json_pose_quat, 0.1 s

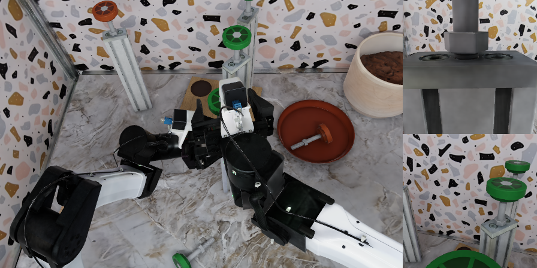R 353 4 379, 97 23 -6, 23 -97 1, 87. L 352 8 249, 8 -98 16, -100 -8 0, 61. Camera 0 -10 853, 51 10 -85, 6 -100 -8
{"right": {"position": [0.353, 0.004, 0.379], "rotation": [0.077, -0.723, -0.090, -0.681], "gripper": 0.087}, "left": {"position": [0.352, 0.008, 0.249], "rotation": [0.515, 0.475, -0.440, 0.561], "gripper": 0.061}}

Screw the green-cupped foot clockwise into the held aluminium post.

{"right": {"position": [0.336, 0.024, 0.380], "rotation": [0.232, -0.680, -0.254, -0.648], "gripper": 0.088}, "left": {"position": [0.352, 0.007, 0.249], "gripper": 0.020}}
